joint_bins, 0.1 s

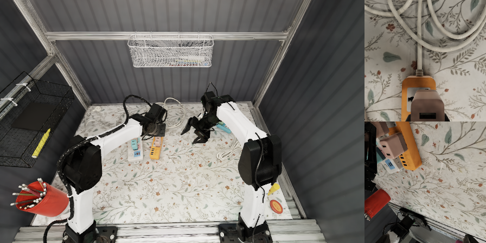R joints 15 113 103 -73 -39 37, 355 -95 180, -10 64 -76, -35 -74 -57, 67. L joints -32 120 97 -38 -12 -22, 454 60 97, 50 -7 -86, -13 -99 1, 25. Camera -52 -61 793, 63 -1 -77, -2 -100 0

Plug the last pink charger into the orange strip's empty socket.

128 128 128 128 128 128 182 128 128 127 129 128 128 27
